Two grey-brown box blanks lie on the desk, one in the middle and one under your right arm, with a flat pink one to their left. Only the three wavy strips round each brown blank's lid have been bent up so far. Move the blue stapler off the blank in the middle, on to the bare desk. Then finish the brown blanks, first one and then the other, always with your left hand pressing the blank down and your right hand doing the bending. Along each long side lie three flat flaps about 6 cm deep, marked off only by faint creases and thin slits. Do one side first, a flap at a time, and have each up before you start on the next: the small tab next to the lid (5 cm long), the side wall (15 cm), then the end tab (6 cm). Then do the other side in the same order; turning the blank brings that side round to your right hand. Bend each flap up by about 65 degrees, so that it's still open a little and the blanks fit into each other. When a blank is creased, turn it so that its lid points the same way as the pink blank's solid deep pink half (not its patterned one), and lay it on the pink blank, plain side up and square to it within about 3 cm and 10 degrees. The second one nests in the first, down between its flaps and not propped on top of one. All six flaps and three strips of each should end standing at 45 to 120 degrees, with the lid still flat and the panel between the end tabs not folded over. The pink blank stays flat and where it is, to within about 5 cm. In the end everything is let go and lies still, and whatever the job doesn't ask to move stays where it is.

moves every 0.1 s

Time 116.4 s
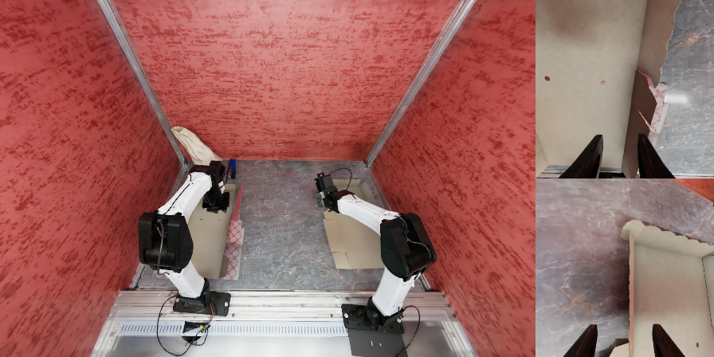C551 R579683372532575558591460502047 L453673344503600501600497506030

R517526504501500496500 L501495490500496501500
R517527503500500496500 L501495490500497501500
R514520502 L501495490500497501500
R511516503 L499495491501497501500
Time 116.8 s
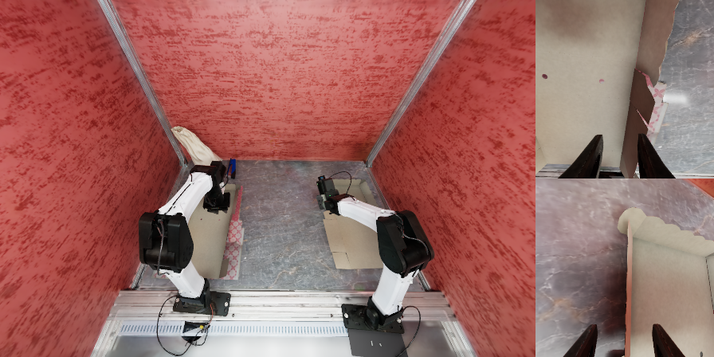C551 R582688373533574558590457503047 L454673343503600501600497506030

R508515502 L499495492501497501500
R508518500 L498494492
R509521498 L499494493
R509520498 L499495494
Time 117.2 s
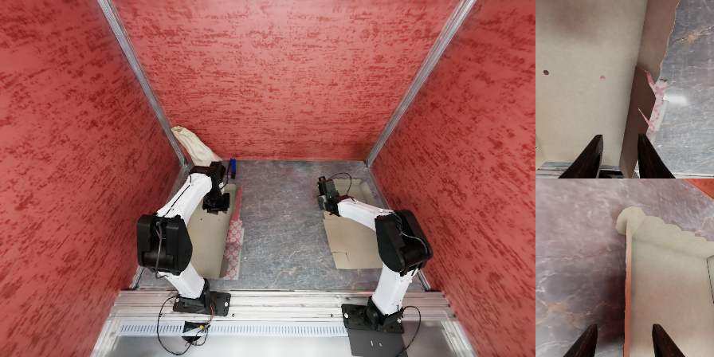C551 R583690373533573559590457503047 L454672342502600502600498508030

R508519498 L499497496
R508518499 L499500498
R506516498
R505514498
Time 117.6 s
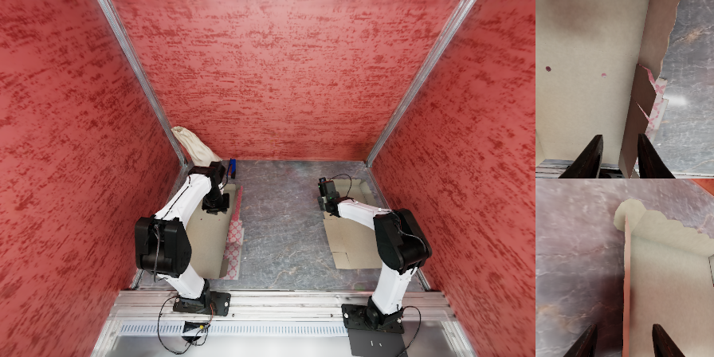C551 R584692374534573559590456503047 L453671341502600502600498509030

R504513498
R504512498
R504512497
R504512497
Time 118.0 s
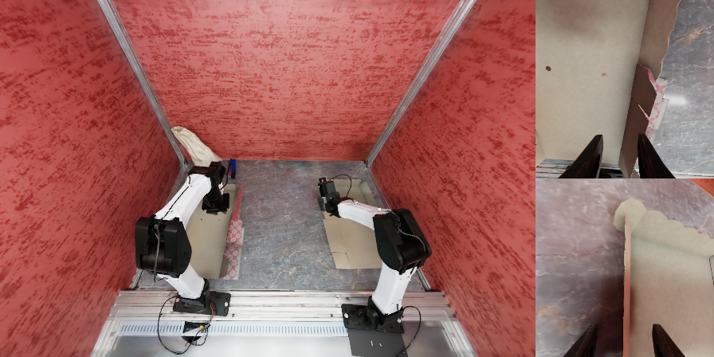C551 R585693374534573559590456503047 L453671341502600502600498509030

R504511497
R502507498
R501502500
hold
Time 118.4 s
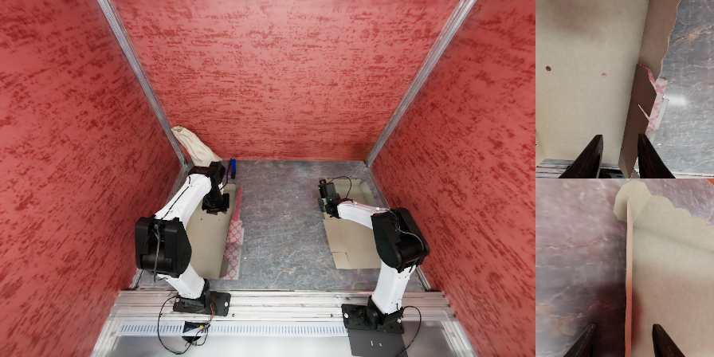C551 R585695373534574558590456503047 L453671341502600502600498509030

hold
hold
hold
R501500499500500500477
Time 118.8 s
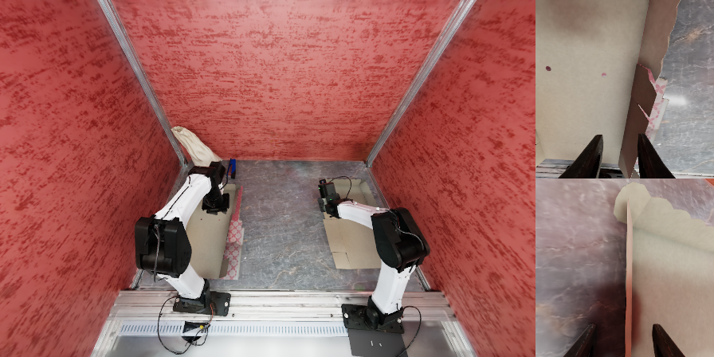C551 R585695373534574559590456503042 L453671341502600502600498509030

R501500499500500500477
R501500499500500500463
R501499500500500500475
R500499500500500500492
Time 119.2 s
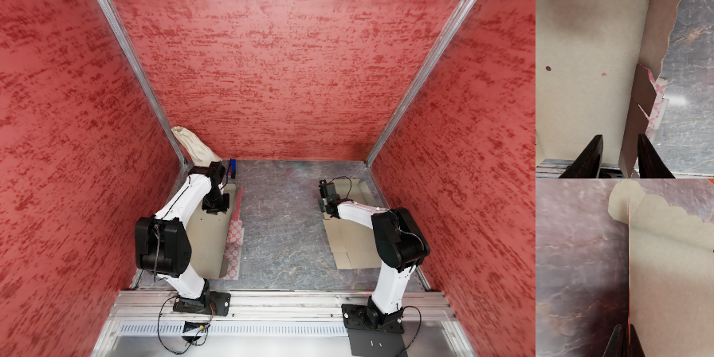C551 R586695373534574558590456503002 L453671341502600502600498509030

hold
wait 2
R496495501500500501498
R492492501500500502498
R479487501500500505498
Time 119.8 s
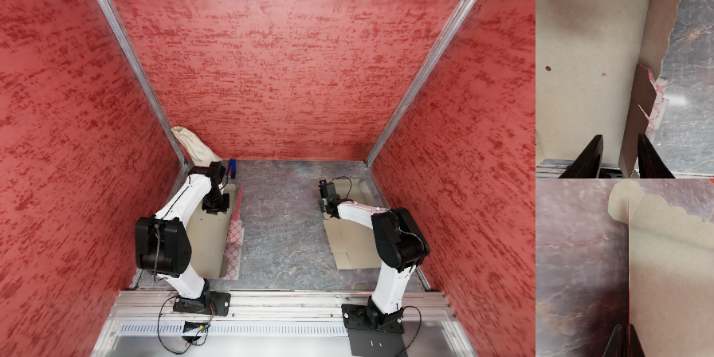C551 R586695373534574558590456503002 L453671341502600502600498509030

R468481502500500508498
R456479502501500510498
R448481501501499511498
R454485500500500511498
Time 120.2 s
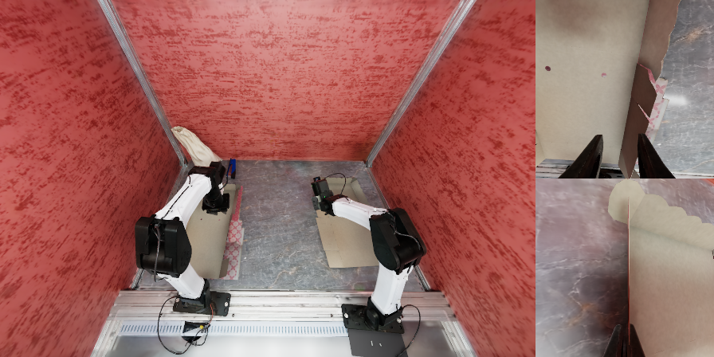C551 R574691373527576559593463505002 L453672341502600502600498509030

R456490500500501511498
R456495500499501511498
R457500499498501510498
R453502498498500511498
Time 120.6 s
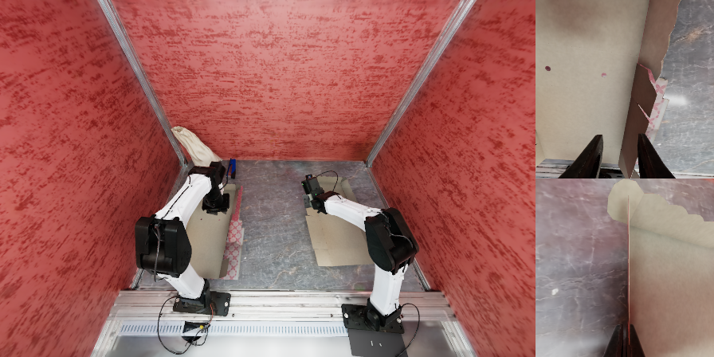C551 R561689374519578559596472505002 L453672341502600502600498509030

R452501499498501511498
R455499500499501511498
R453499500499501511498
R452499499498501511498
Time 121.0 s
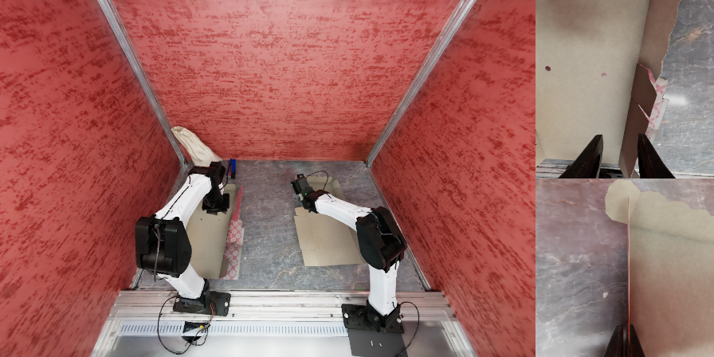C551 R547689374511580559598482506002 L453672341502600502600498509030

R455499499498501511498
R453500499498500510498
R453500498498500509498
R455501498498500508498
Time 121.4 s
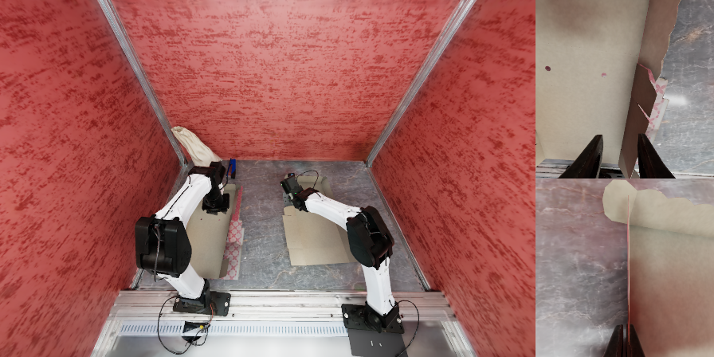C551 R534689375504581559599491507002 L453672341502600502600498509030

R453504497498500507498
R453506497498500505498
R458507498499501504498
R460509497
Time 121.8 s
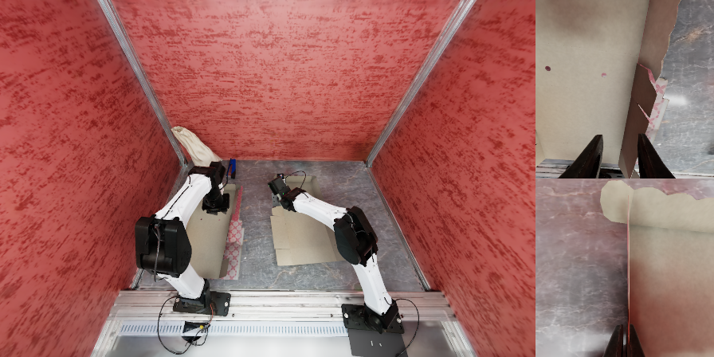C551 R520691375498581558600496509002 L453672341502600502600498509030

R463510496
R471507498499501500498
R480505498
R491502497
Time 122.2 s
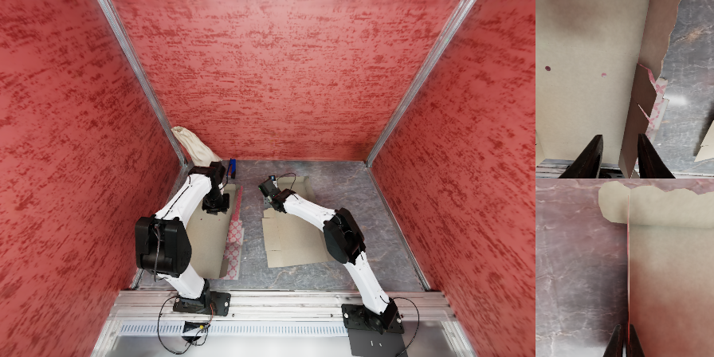C551 R511694375497582557599497510002 L453672341502600502600498509030

R497499499
R498498499501502499535
R498497499501502499535
R497490499501502499522
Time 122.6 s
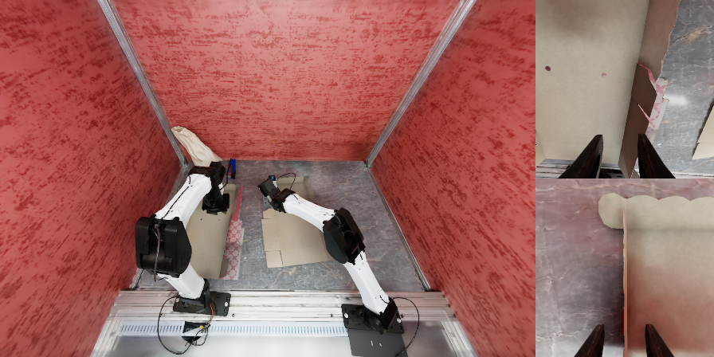C551 R511694375497582557600497509035 L453672341502600502600498509030

R497483498
R500471498500501500500 L501500500
R504462497 L502500500
R516460493497500502500 L511500499
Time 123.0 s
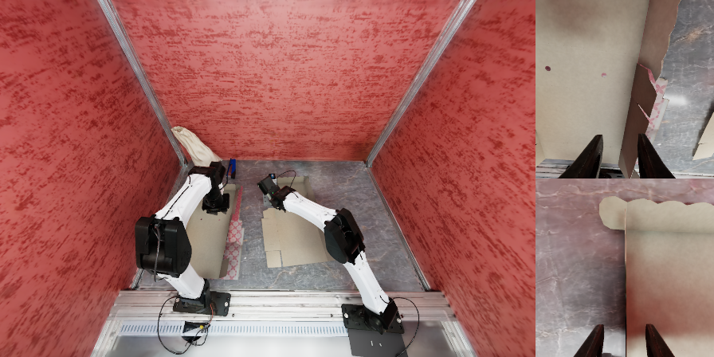C551 R511691374498583556600496509035 L454672341502600502600498509030

R526455491495500506500 L519499499
R525457492496499507500 L520499499
R533465492494499508500 L525499499
R535478489492497508500 L531497500
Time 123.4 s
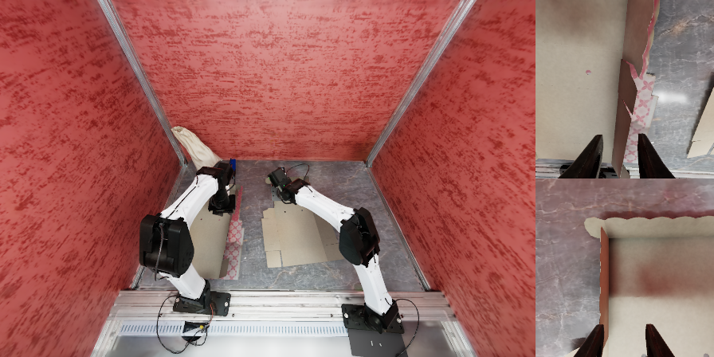C551 R520681373493585552600504507035 L461672340501600501600499506030

R538487484489495509500 L538496501
R526488487492495507500 L528495502501497500500
R524485488493495509500 L528496501501496500500
R526485487493494510500 L532497500501496500500
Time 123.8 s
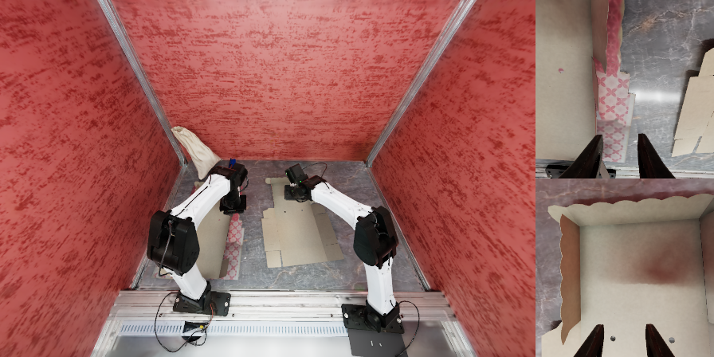C551 R533681371487589543599511507035 L471672340501600501600498505030

R532486484491494511500 L541498499501496500500
R525484489494495509500 L533498499501497500500
R526485489494495510500 L531499500501495500500
R527488485493494510500 L532499501501495500500
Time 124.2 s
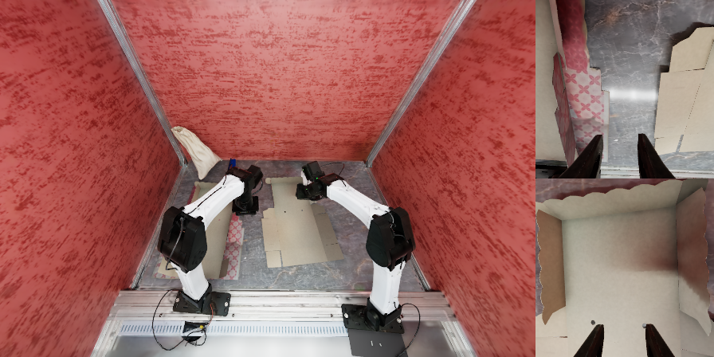C551 R544680369479591536598521506035 L483673339501600501600499505030

R531490481490493511500 L540500502501495500500
R524488485493494509500 L533500500501497500500
R526488485493494509500 L531502499500496500500
R526489481492493510500 L533503499501496500500
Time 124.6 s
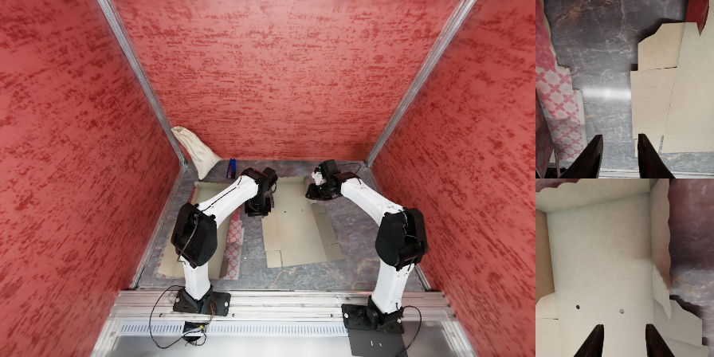C551 R556680367471591528596529505035 L495674339501600501600499505030

R531490479490492512500 L540504501501496500500
R523489482492493510500 L532503499501497500500
R524489482492493510500 L531505500501496500500
R519489482492493510500 L530505500501496500500
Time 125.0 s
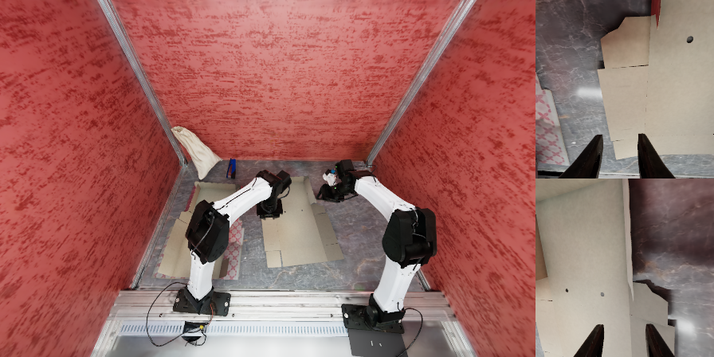C551 R567680364463591519593537504035 L506677338501600501600499505030

R518488483493492510500 L532506502501496500500
R517489487493494509500 L529507500
R513493489494494508500 L523506499
R507497489494494507500 L517504500501497501500
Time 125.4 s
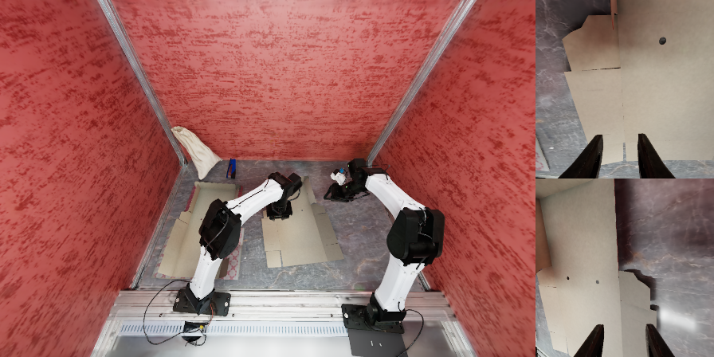C551 R575677363456589515590543505035 L516680338501600501600498506030

R503499488493495507500 L514502501501497501500
R501498490494496506500 L512502501
R501497492495496505500 L510501501
R501497493496497505500 L508502500
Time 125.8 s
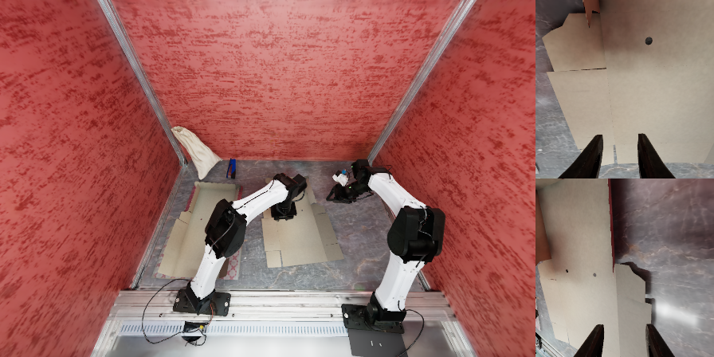C551 R577678361454588511589546506035 L520681338502600501600498507030

R500497493496497505500 L506501500
R499497493496497504500 L506501500
R498497494497498504500 L507501501
R496497495497498504500 L505501501
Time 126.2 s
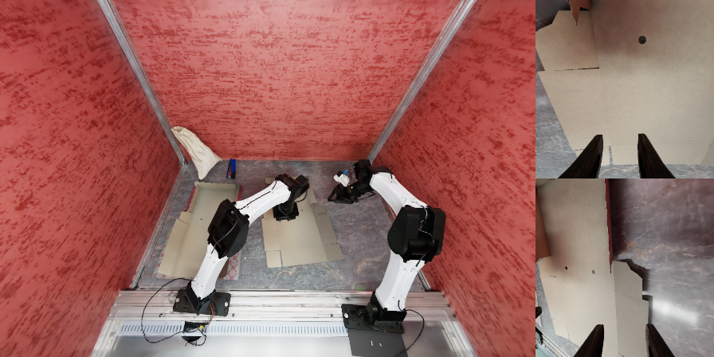C551 R579678361453588510588547506035 L522682338502600501600498507030

R496497495497498504500 L502500501
R496497495497498503500
R495497496497498503500
R496498497498499503500
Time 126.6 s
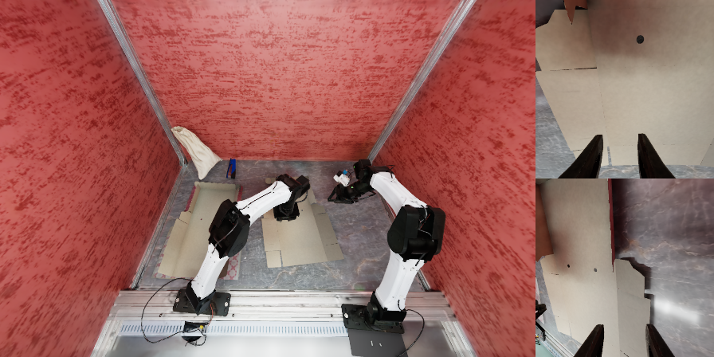C551 R578677360451587508587549506035 L522682338501600501600498508030

R497499497
R498499498
hold
hold
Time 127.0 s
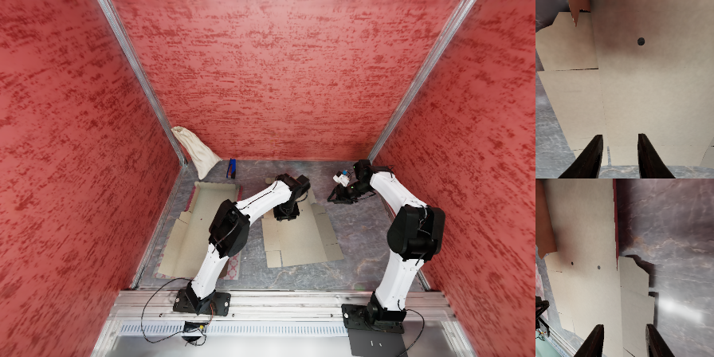C551 R577677359449586507586550506035 L522682339501600502600499509030

hold
hold
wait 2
L506503501
L511505501
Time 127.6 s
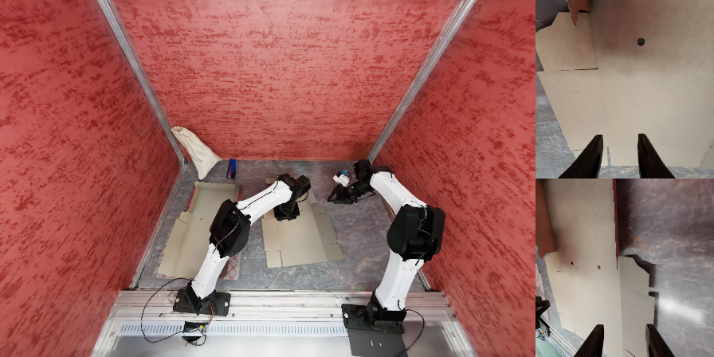C551 R577677359449586507586550506035 L523682339501600502600499509030

R500507504 L517517502
R500513507500500501500 L521527502499499500500
R498526512500499503500 L519536503
R496535515501499505500 L518540505501498498500
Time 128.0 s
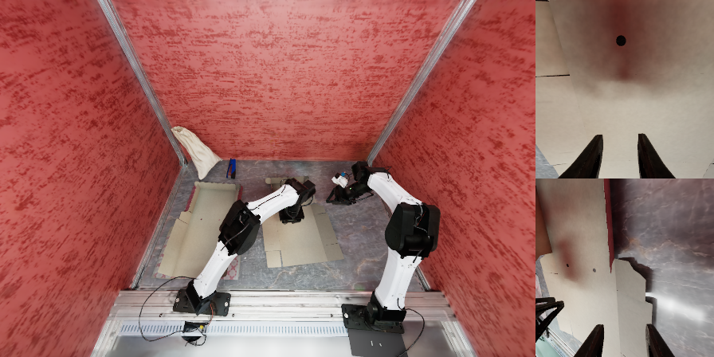C551 R577682361448585505586552505035 L528691339498600500600501508030

R497526513502499504500 L512526504501498497500
R495525510503499504500 L507522503502498497500
R494524507503499504500 L504520502501499498500
R495522504502499503500 L502518501
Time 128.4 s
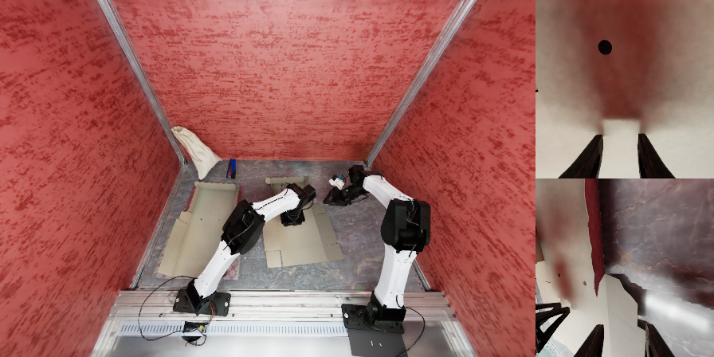C551 R576690364445583506584554506035 L530698339499600501600500510030

R494523501 L501520500
R494518499 L499522499
R494514499 L498523497
R495512499 L496527496
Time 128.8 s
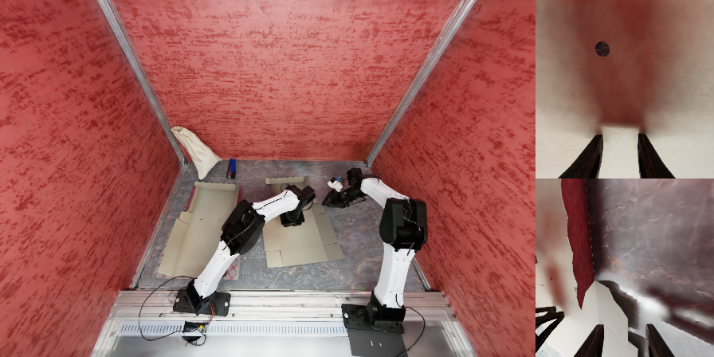C551 R576694365445583507583555507035 L530699339501600503600499510030

R495512498 L496530495
R494512496 L495532495
R494511495 L494535494
R493510496 L494536494497500502500
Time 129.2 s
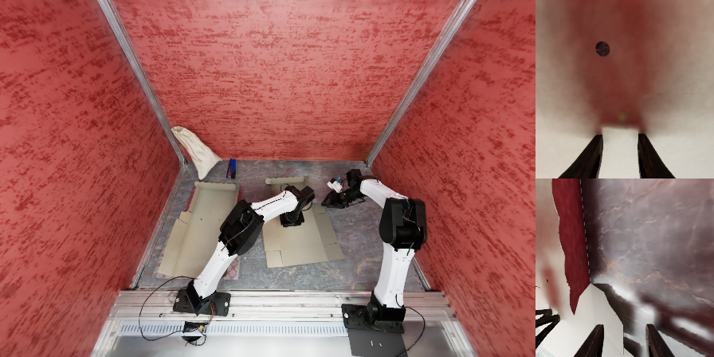C551 R576696365445583507583555508035 L530699339502600504599497510030

R493510496 L493539494497500502500
R492510495 L493542493497500503500
R492509494 L493542493496500503500
R493508494497499501500 L493542493496500504500
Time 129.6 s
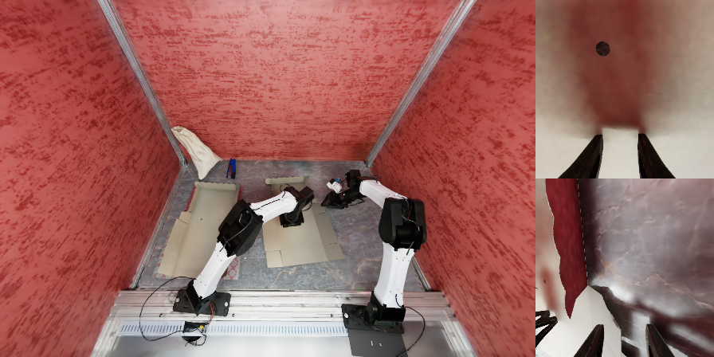C551 R576697365445583508583555508035 L530699339504600505599496510030

R493506495 L493542493496500504500
R494506495 L493542493496500504500
R494505496 L493542493495500504500
R495505496 L493542493495500504500
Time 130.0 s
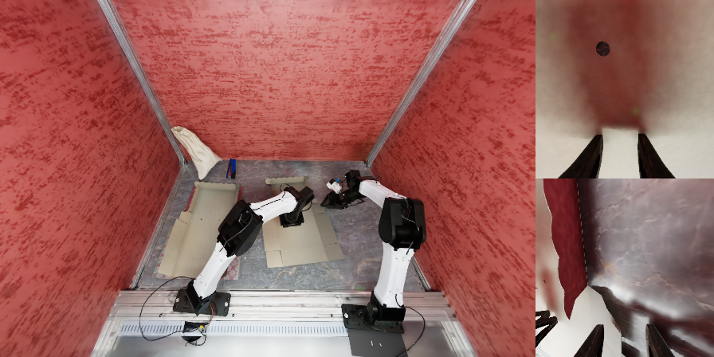C551 R575697365444583507583555508035 L530699339504600506599495510030

R495505496 L493542493495500504500
R495505496 L493542493495500504500
R495504496 L493542493495500504500
R496503496 L493542493495500504500
R494502495 L493542493495500504500
R492502494 L493542493495500504500
R487502492 L493542493495500504500
R483502490 L493542493495500504500
R479502488 L493542493495500504500
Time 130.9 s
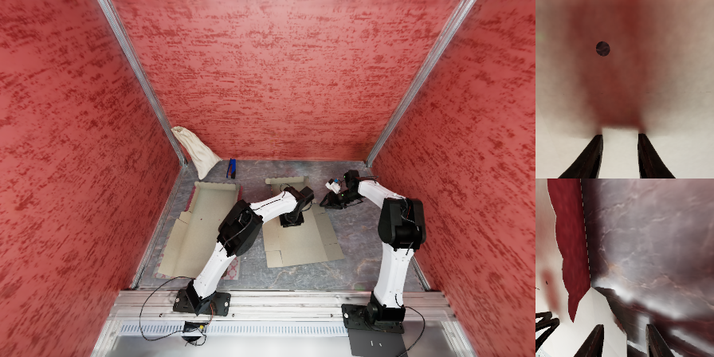C551 R574697365444582508583556507035 L530699339504600506599495510030

R500500500500500500500 L500500500500500500500
R500500500
R503500501
R504500501 L501502501
R504500501 L501502501
R505500500 L499517498499500501500
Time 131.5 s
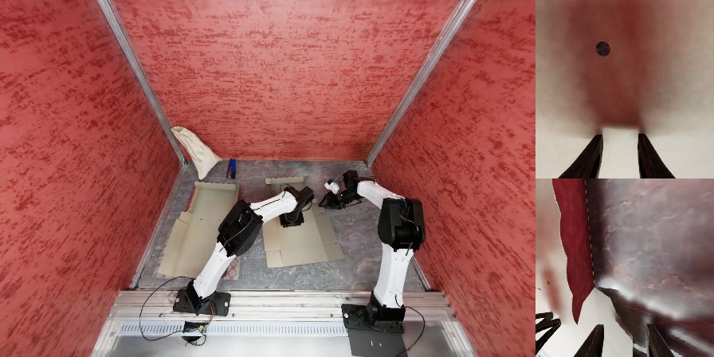C551 R573697364444582507583556507035 L530698339504600506599495510030

R505499499499499499500 L496531496497500502500
R506499498 L493545493495500504500
R506499498 L493544493495500504500
R506499498 L493543493495500504500
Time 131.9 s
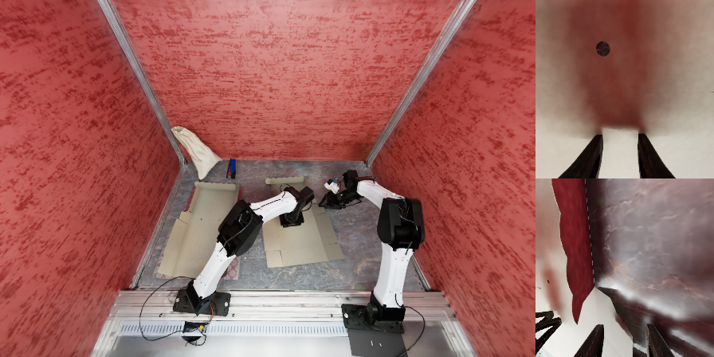C551 R573697364444582506582556508035 L530699339504600506599495510030

R501500496 L493543493495500504500
R496500494 L493543492495500504500
R491500493 L493543493495500504500
R486499491 L493543493495500504500
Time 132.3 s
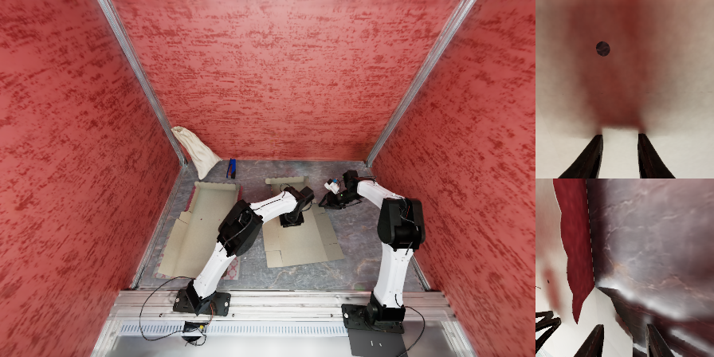C551 R572697364444582507582556508035 L530699339504600506599495510030

R482497490 L493543493495500504500
R478493489 L493543493495500504500
R478487490 L493543492495500504500
R480481492 L493543492495500504500
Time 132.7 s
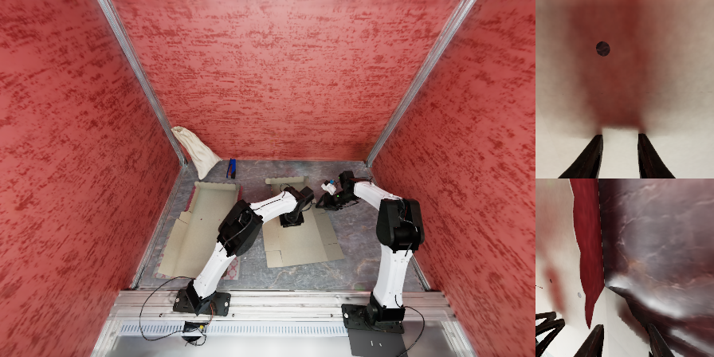C551 R568697363444583506583555508035 L530699339504600506599495510030

R479474493 L493543493495500504500
R474467493 L493543493495500504500
R470461492 L493543493495500504500
R468457492500498504500 L493543493495500504500
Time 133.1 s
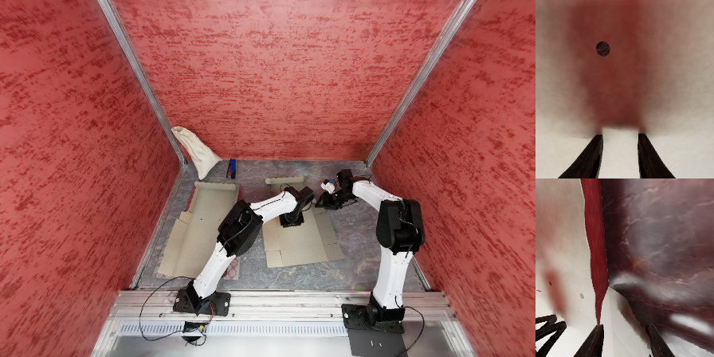C551 R566695362448585505586552506035 L530699339504600506599495510030

R473453492500498505500 L493543493495500504500
R487451496502499504500 L493543493495500504500
R512449497504502502500 L493543493495500504500
R526446493506503502500 L493543493495500504500
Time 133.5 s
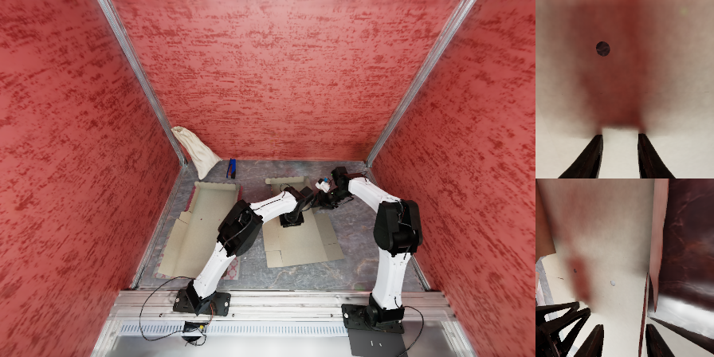C551 R561689358446584499584554505035 L530699339504600506599495510030

R536451486507502501500 L493543493495500504500
R538459479507501501500 L493543493495500504500
R530471477506499500500 L493543493495500504500
R526488474505498500500 L493543493495500504500
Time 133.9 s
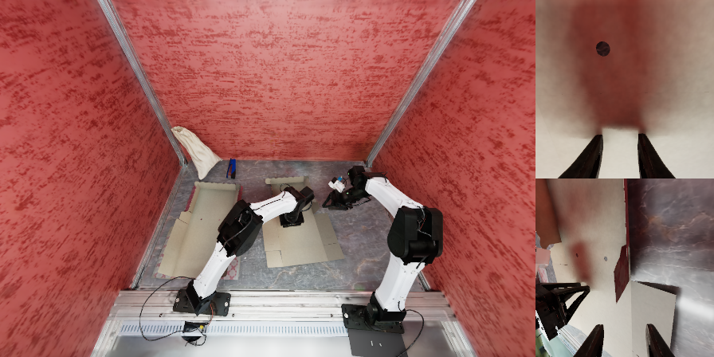C551 R572681353445584502584555503035 L530699339504600506599495510030

R525498474505498500500 L493543493495500504500
R522499478506498500500 L493543493495500504500
R520504488509499500500 L493543493495500504500
R516506496511499500500 L493543493495500504500
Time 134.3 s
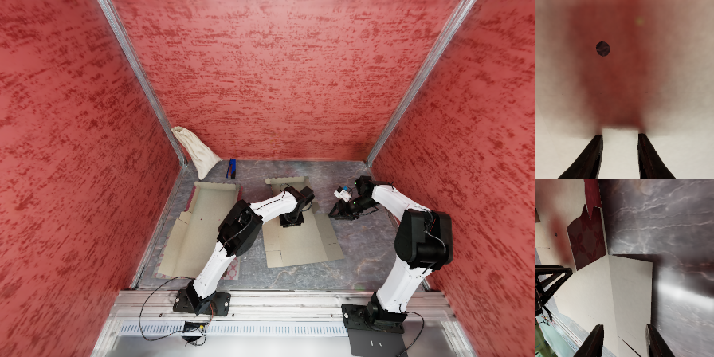C551 R578688343444583498583556501035 L530699339504600506599495510030

R512506499511498500500 L493543493495500504500
R508505505511499499500 L493543493495500504500
R505504509512499499500 L493543493495500504500
R503504509510499499500 L493543493495500504500
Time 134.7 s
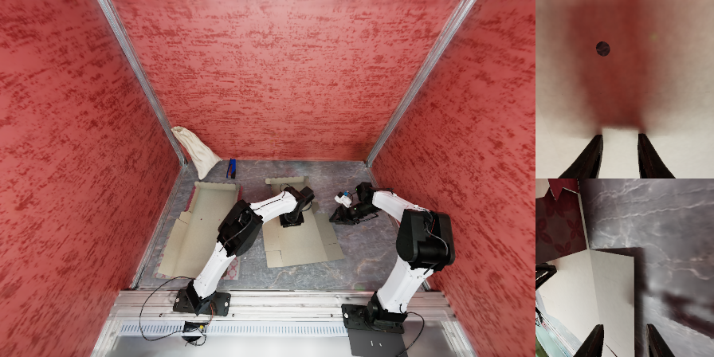C551 R580694341444583499583556503035 L530699339504600506599495510030

R502500508509500500500 L493543493495500504500
R501499508509500500500 L493543493495500504500
R500501506507500500500 L493543493495500504500
R500501505506500500500 L493543492495500504500
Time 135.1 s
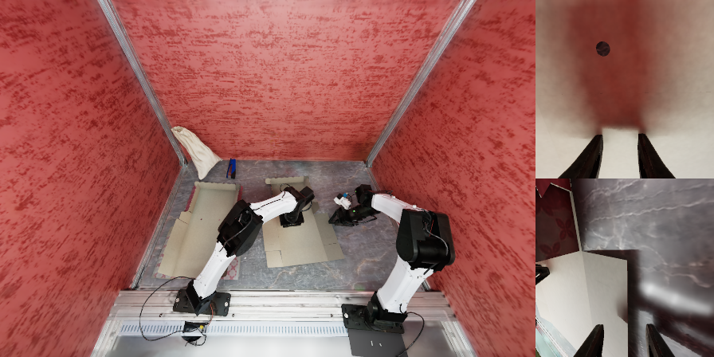C551 R580696341444583501583555505035 L530699339504600506599495510030

R501498506506500500500 L493543492495500504500
R501499505506501500500 L493543493495500504500
R500501504505501500500 L493543493495500504500
R500500504505501500500 L493543493495500504500
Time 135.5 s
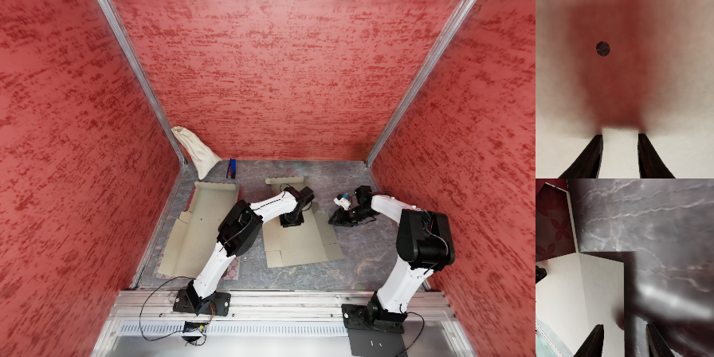C551 R580697341444583502583556506035 L530699339504600506599495510030

R499499504504501499500 L493543493495500504500
R499500503504501499500 L493543493495500504500
R499500502504500499500 L493543493495500504500
R499500502504500499500 L493543493495500504500
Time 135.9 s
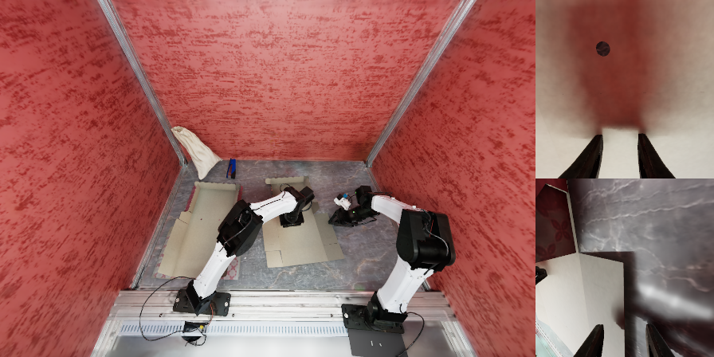C551 R580697341444583503583556505035 L530699339504600506599495510030

R499500502503500499500 L493543493495500504500
R499500502503500499500 L493543493495500504500
R499500502503500499500 L493543493495500504500
R499500502504500499500 L493543493495500504500
R499500502504500499500 L493543493495500504500
R499500502503500499500 L493543493495500504500
R499500502503500499500 L493543492495500504500
R499500502503500499500 L493543493495500504500
R498499502504500499500 L493543493495500504500
R496499502504499499500 L493543493495500504500
R493498499503499499500 L493543493495500504500
R490497496503499499500 L493543493495500504500
R486497493503499499500 L493543493495500504500
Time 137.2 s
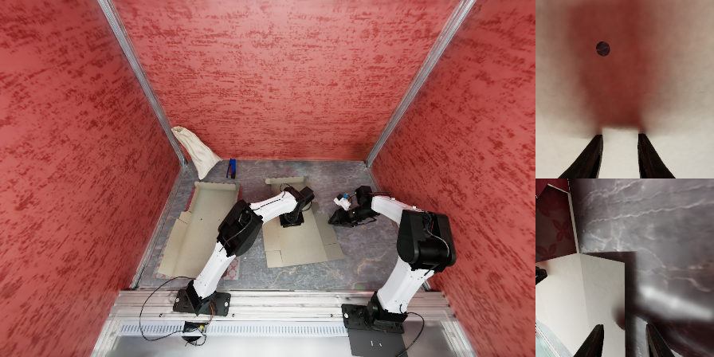C551 R579697341444583504583555506035 L530699339504600506599495510030

R482497490503498499500 L493543493495500504500
R482496487 L493543492495500504500
R483495486 L493543493495500504500
R485492486 L493543493495500504500
